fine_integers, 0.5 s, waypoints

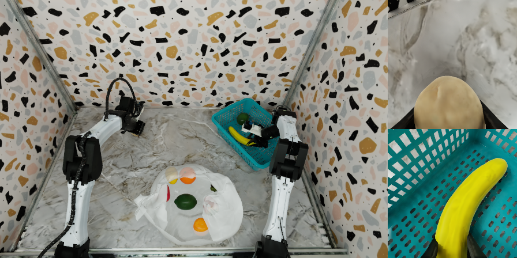R 511 -341 16, 15 63 -76, 97 -23 -1, 30. L 587 210 33, 50 -5 -86, -31 -94 -13, 62. Camera -121 -55 888, 63 -2 -77, -1 -100 1
51098,-34140,1627,-20463,-16090,-7453,2972,58749,20989,3274,-29467,5269,-8070,6232

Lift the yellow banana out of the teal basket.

50918,-34174,1435,-20520,-16084,-7306,1566,59157,20917,3063,-29511,5089,-8148,5492
